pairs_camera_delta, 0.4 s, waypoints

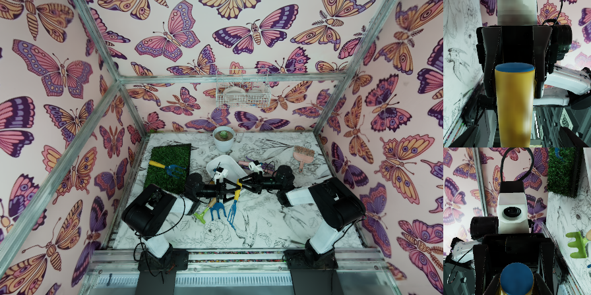R 87 155 811, -100 -1 4, 2 65 76, 24. L 67 187 780, 100 2 -2, -1 -64 -77, 66. Camera 905, -1 -63 -77

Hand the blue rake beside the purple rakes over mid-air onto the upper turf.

R: position x=+0 y=-1 z=-2 rotation rx=+0.9 ry=+0.2 rz=+0.2 grip=-24 | L: position x=+1 y=-1 z=-1 rotation rx=+0.6 ry=+0.3 rz=-0.2
